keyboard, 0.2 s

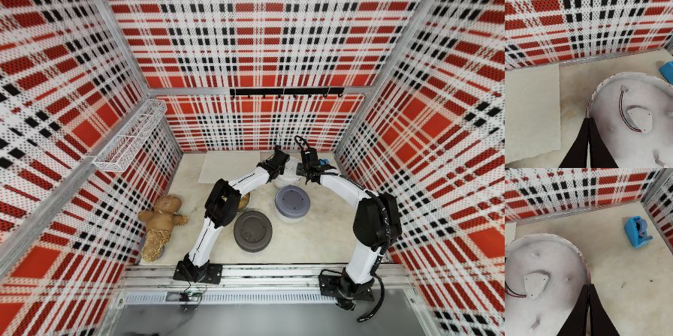R 285 654 531, 16 73 67, 97 0 -23, 4. L 128 656 568, 19 62 76, 97 -1 -23, 3. Camera 796, 0 77 64, 100 1 0

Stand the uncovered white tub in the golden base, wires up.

R> d1 r15 s1 k1 x4 L> a1 r14 s1 x3
